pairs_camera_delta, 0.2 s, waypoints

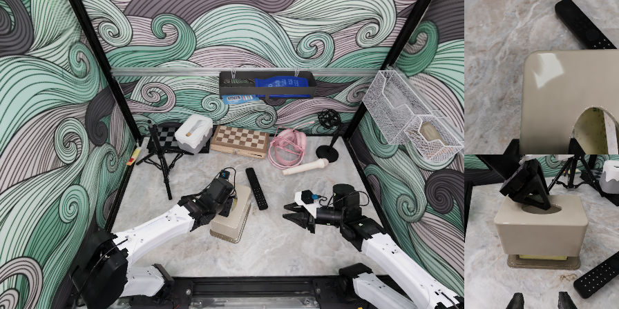R 183 191 744, -90 1 43, 29 -73 63, 28. L -37 165 832, 19 1 98, 94 27 -19, 35. Camera 878, 0 -65 -76

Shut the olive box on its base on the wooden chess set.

R: position x=+1 y=+0 z=+0 rotation rx=+0.4 ry=-0.1 rz=-0.3 | L: position x=+0 y=+15 z=+24 rotation rx=-0.2 ry=+0.3 rz=+0.5 grip=-35
